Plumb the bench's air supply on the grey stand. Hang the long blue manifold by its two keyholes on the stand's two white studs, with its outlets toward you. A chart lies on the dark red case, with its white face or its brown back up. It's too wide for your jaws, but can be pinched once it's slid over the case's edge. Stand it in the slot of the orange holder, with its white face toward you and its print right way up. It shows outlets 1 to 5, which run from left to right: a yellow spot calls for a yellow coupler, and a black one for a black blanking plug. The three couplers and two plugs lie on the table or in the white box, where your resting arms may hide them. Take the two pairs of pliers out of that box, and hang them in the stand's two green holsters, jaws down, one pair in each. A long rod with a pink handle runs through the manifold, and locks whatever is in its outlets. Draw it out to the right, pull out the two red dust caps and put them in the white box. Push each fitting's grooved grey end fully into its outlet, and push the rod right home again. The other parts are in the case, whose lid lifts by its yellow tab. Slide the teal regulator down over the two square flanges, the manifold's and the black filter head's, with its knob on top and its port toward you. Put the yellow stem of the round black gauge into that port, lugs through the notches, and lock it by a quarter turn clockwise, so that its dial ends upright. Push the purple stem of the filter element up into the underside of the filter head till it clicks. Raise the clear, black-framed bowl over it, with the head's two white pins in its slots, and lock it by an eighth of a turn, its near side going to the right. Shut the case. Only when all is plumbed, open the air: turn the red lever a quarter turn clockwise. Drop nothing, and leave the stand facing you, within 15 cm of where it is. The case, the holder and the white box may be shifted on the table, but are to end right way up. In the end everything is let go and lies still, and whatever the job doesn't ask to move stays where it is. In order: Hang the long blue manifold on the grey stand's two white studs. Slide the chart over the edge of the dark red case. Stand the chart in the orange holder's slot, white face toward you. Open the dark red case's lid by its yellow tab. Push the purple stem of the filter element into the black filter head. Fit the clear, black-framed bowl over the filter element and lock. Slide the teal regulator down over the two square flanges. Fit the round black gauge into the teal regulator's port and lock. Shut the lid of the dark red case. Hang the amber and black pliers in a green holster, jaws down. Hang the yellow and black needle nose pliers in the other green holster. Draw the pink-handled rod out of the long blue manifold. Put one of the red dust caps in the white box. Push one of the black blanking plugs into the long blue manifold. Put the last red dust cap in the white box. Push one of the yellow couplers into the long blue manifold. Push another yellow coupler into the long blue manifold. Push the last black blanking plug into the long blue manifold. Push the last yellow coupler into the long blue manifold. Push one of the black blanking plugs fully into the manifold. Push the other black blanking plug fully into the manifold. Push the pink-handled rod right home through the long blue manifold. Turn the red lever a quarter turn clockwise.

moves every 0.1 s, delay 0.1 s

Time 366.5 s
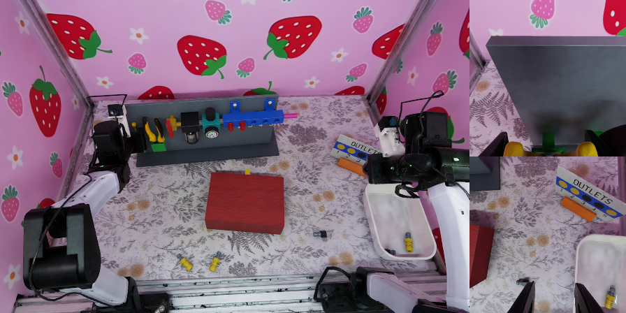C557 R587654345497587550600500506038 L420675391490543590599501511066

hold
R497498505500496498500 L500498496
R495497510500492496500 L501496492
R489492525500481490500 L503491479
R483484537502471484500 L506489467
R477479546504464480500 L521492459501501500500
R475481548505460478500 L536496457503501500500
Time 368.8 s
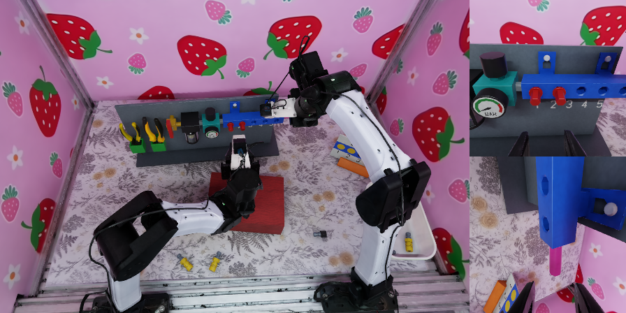C557 R544660394495586550491449586038 L504666375491507599600497509030

R498502503 L498510515499499504500
R498502503 L502510509499500504500
R499502503 L504509506499501503500
R500502502 L504508505499501503500
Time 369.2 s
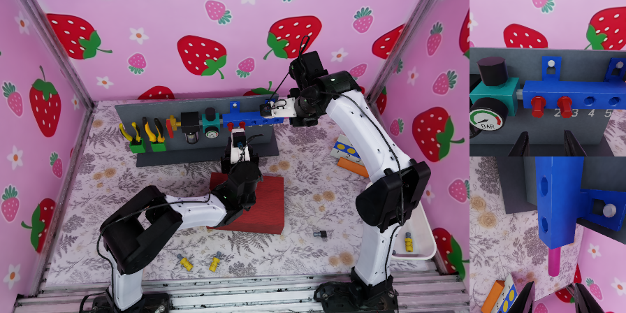C557 R544661395494586551490449585038 L502667378488507599599498512030

L504508505499501503500
L504508505499501503500
L503507504
L501505503
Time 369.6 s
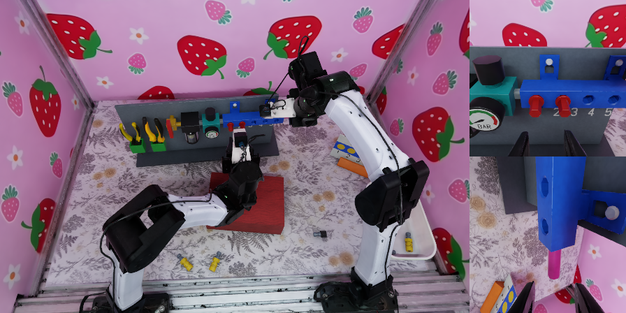C557 R544661395494586551490449586038 L503669378489507599599501511030

L500501502
hold
hold
hold
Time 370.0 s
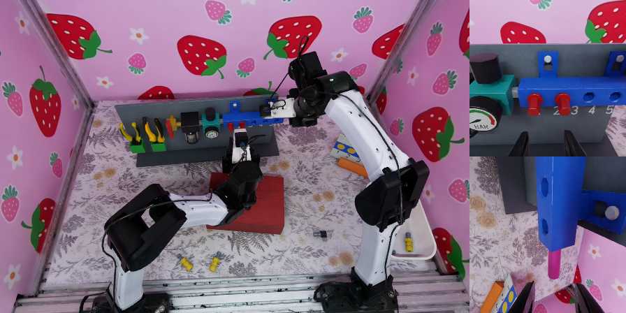C557 R544661395494586551490449586038 L503669379489507599599501511030

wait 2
R501507506 L500500504
R502514510501501501500 L500501508
R503518512 L499501509
R503521512 L499502509
R501517512 L500502508
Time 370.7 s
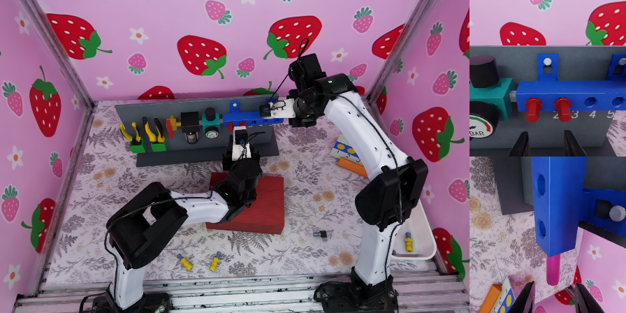C557 R545665398495586551491448585038 L502669381489507599599501511030

R499515510 L501502507
R499515507 L501502506
R499513505 L500502504
R500510503 L500502505
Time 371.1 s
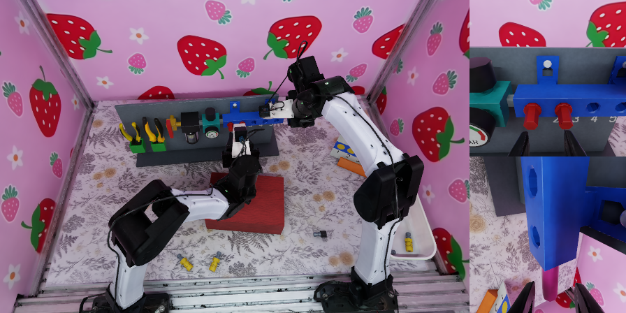C557 R545667400495585552491447585038 L503669384489506599599500511030

R500508502 L500502507
R500507500 L500503508
R500507500 L500504507
R500507499 L500505504
